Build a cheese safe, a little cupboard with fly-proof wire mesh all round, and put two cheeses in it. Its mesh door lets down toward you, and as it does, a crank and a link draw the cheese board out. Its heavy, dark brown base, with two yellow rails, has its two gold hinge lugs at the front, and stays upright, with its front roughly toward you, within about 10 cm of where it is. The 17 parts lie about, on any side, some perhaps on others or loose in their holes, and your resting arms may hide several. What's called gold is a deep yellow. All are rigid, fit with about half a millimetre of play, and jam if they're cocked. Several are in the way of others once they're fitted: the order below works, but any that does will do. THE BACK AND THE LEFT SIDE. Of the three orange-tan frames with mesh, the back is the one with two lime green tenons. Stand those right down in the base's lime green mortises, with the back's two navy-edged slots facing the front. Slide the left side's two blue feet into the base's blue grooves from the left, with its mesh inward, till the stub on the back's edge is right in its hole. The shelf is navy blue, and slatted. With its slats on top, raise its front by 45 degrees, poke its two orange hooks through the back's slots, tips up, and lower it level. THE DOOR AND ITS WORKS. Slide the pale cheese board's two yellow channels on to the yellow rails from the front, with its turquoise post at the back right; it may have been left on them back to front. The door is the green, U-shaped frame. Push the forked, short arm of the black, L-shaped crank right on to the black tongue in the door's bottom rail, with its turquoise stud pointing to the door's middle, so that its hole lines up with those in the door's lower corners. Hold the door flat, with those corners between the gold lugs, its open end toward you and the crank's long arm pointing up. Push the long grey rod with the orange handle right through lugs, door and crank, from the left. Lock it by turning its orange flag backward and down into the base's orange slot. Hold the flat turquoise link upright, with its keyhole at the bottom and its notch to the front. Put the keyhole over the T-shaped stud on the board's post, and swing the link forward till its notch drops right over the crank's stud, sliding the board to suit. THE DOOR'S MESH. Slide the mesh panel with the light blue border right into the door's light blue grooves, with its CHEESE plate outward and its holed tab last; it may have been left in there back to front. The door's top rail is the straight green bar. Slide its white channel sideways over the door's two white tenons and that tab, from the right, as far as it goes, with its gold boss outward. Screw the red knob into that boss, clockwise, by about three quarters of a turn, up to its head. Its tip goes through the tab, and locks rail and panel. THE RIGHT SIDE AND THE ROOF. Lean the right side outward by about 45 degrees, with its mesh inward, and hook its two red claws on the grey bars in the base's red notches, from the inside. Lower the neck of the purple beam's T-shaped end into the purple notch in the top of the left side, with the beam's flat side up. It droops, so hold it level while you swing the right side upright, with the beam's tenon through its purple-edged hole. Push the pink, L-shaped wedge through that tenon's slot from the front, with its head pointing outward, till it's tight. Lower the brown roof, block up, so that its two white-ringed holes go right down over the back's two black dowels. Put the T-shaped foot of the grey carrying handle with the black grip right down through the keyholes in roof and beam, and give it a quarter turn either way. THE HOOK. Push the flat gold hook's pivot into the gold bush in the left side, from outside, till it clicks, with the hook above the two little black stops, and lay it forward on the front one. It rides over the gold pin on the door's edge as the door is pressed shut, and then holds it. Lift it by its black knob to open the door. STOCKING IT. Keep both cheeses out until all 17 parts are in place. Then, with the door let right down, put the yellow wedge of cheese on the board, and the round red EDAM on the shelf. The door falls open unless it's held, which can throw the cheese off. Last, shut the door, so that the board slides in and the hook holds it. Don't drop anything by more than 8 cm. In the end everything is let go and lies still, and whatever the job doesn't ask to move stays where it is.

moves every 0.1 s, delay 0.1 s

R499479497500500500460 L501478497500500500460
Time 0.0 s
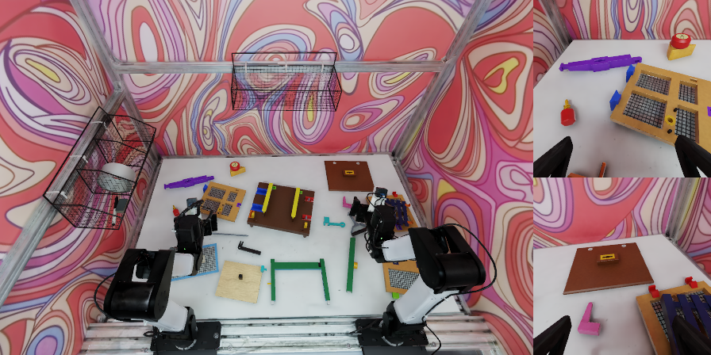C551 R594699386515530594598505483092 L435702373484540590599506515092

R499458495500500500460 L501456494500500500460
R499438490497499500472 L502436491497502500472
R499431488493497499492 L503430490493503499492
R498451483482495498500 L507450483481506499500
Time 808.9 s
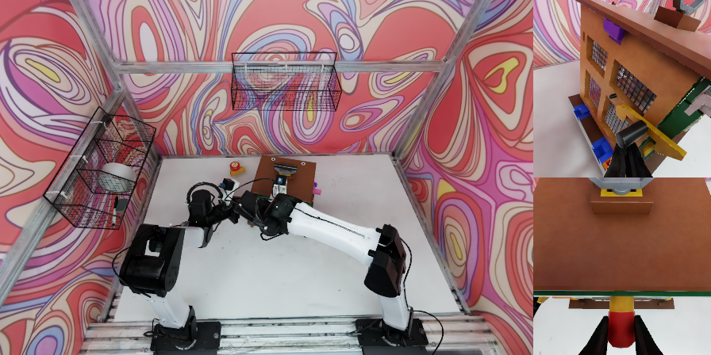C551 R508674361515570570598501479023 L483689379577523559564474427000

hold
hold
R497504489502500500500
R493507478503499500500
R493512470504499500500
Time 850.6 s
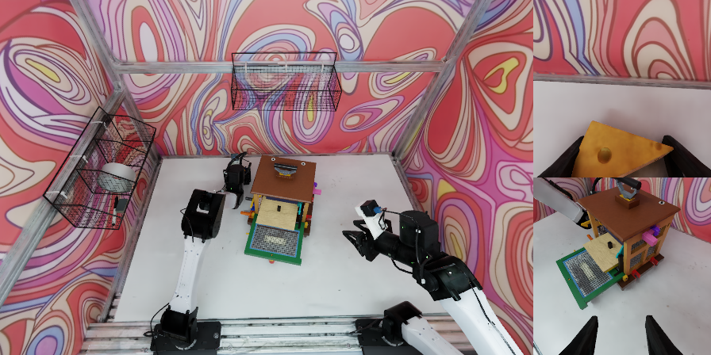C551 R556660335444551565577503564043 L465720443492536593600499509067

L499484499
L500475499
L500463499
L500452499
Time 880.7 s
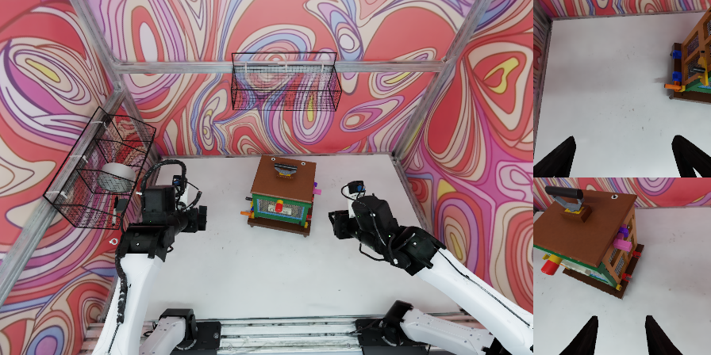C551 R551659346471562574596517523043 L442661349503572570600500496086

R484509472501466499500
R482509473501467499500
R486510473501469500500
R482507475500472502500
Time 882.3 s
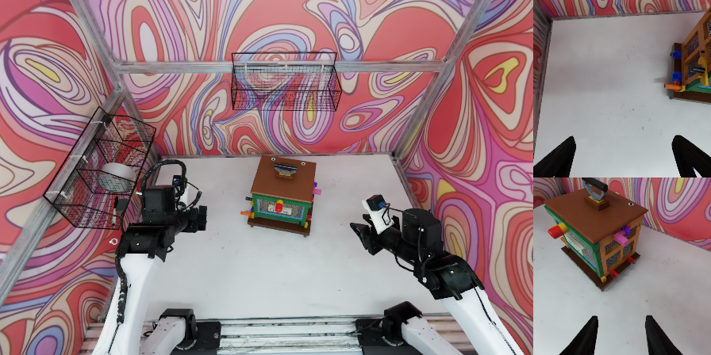C551 R563658340457551574585496552043 L442661349503572570600500496086

R475505483495484507500
R478503485495486506500
R481503486496488505500
R484501488496490505500
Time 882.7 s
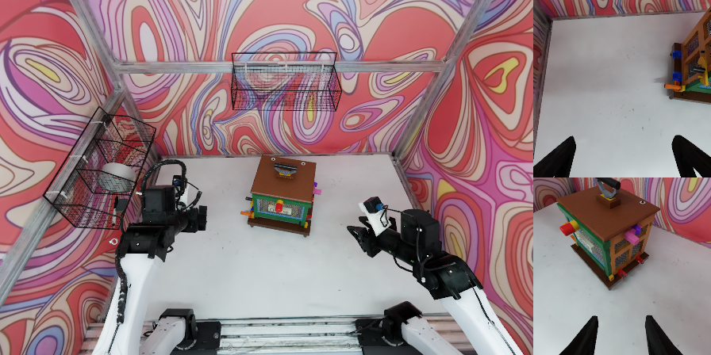C551 R560660338451552570582498558043 L442661349503572570600500496086

R488501491497492504500
R491500493498494503500
R494500496499496502500
R497500498
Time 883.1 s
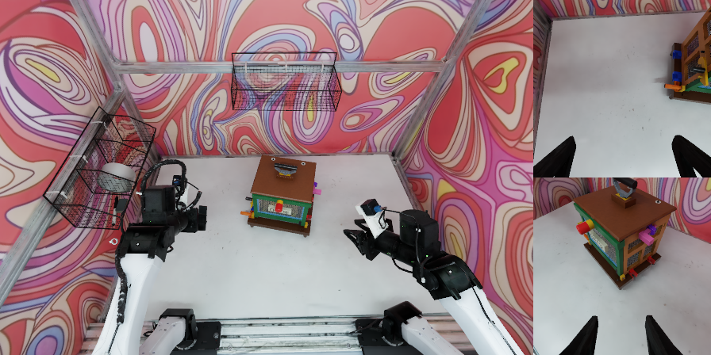C551 R557660336445552565577502563043 L442661349503572570600500496086

hold
hold
hold
hold
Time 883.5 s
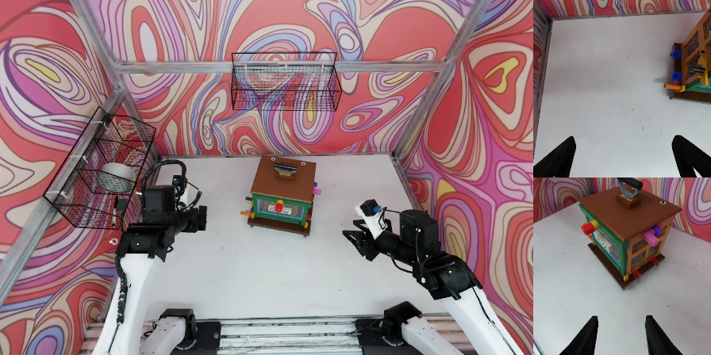C551 R556660335443552564576503565043 L442661349503572570600500496086

hold
hold
hold
hold
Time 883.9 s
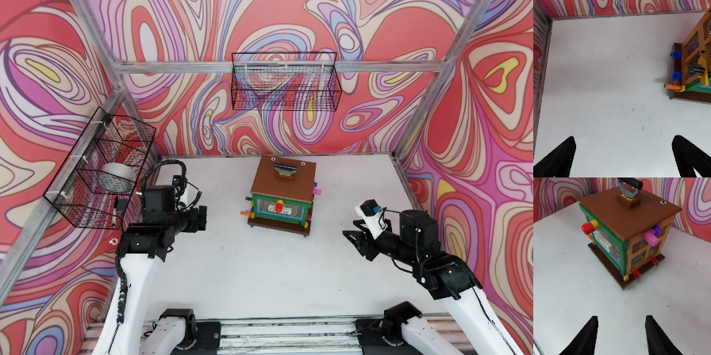C551 R556660335443552564576503565043 L442661349503572570600500496086

hold
hold
hold
hold
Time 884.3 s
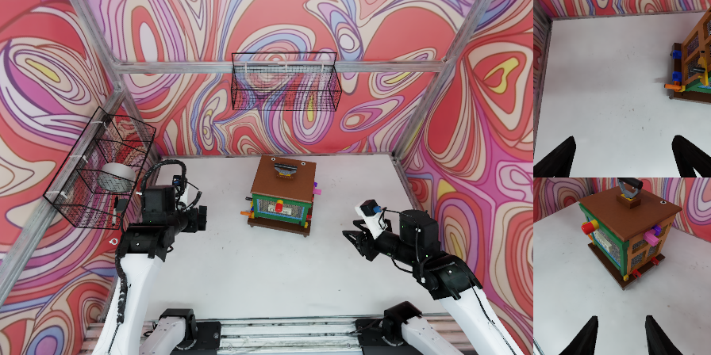C551 R556660335443552564576503565043 L442661349503572570600500496086

hold
hold
hold
hold
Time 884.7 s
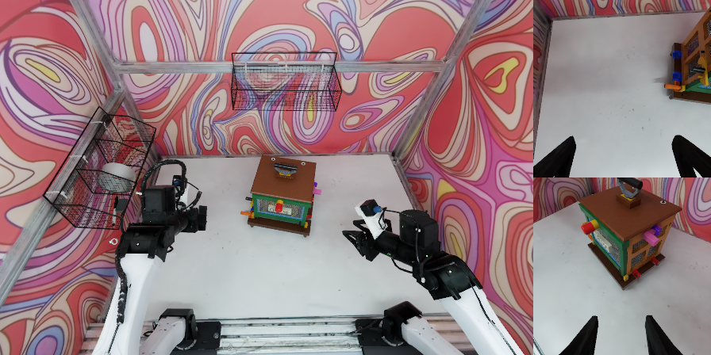C551 R556660335443552564576503565043 L442661349503572570600500496086

done
